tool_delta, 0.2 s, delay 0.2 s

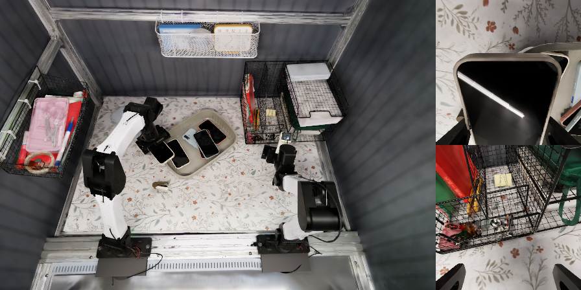R 283 914 517, 9 50 86, 99 7 -14, 89. L -243 879 496, 5 100 1, 75 -4 66, 75. Camera 992, 2 87 50, 100 -2 0

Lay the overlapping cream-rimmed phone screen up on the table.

R500500500 L552409517507502510459
